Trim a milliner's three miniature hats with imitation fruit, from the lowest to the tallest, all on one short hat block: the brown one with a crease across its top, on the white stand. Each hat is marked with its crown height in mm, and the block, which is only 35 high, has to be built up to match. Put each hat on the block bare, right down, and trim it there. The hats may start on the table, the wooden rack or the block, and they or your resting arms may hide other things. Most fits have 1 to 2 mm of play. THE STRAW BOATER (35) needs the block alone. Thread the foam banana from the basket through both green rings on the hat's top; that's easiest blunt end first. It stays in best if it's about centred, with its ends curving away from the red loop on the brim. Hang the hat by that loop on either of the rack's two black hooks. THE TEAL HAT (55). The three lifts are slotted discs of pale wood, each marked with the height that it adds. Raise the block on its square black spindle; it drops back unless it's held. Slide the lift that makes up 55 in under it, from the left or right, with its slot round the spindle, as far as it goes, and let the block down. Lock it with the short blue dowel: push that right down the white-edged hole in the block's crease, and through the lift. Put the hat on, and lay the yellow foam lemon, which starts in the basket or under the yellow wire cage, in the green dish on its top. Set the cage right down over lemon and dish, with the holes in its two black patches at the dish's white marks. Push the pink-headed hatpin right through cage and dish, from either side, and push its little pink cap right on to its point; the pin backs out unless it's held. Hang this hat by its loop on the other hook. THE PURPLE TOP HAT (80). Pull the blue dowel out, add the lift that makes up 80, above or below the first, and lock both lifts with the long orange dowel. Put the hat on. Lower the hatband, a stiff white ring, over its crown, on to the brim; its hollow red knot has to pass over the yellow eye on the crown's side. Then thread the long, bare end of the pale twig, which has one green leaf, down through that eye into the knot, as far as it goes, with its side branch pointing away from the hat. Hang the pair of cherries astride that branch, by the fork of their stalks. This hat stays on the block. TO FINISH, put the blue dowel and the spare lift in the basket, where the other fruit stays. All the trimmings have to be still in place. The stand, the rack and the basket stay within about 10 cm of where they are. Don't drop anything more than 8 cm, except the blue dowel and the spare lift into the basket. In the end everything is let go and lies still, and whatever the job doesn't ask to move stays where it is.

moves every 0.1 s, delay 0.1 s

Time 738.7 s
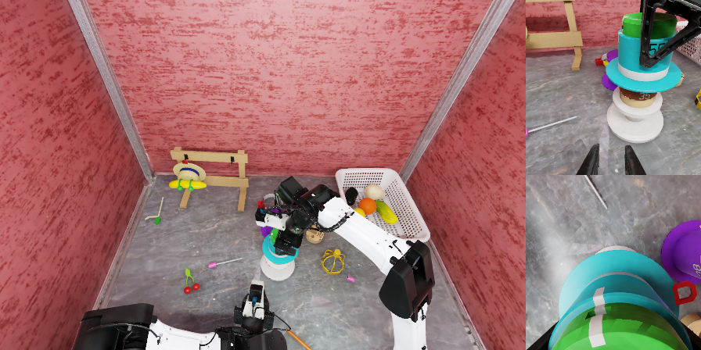C546 R516681359469595508529502596077 L499686326513522597599501486017

R498524500
R500523501
R500519501
R500513501
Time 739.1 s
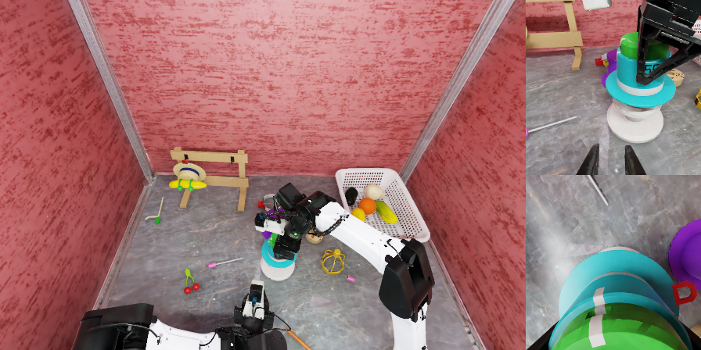C546 R516688359469595507529502596077 L499686326513522597599501486017

R500511501
R500511501
R501513501
R501513501
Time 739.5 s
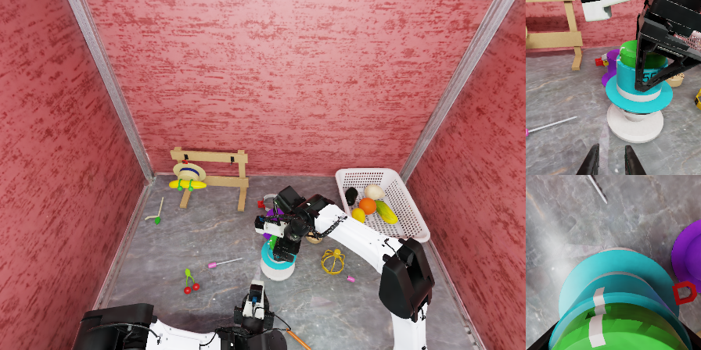C546 R515690359468595507529502596077 L499686326513522597599501486017

R501513501
R501512501
R501509501
R501507501
